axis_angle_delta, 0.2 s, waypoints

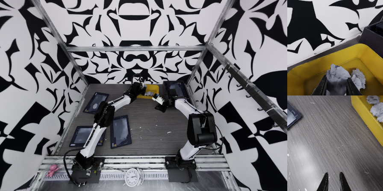R 377 -171 100, 25 59 -76, 85 -51 -12, 20. L 602 -71 105, 79 -47 -39, -51 -86 0, 32. Camera -49 -55 801, 62 -1 -78, -1 -100 1

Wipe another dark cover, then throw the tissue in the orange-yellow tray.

right position: 0.0 -0.1 0.0; rotation: -0.82 0.23 -0.53 0.6; gripper: 2.0
left position: 2.0 -0.7 1.3; rotation: -0.47 -0.84 -0.27 5.5; gripper: 0.0
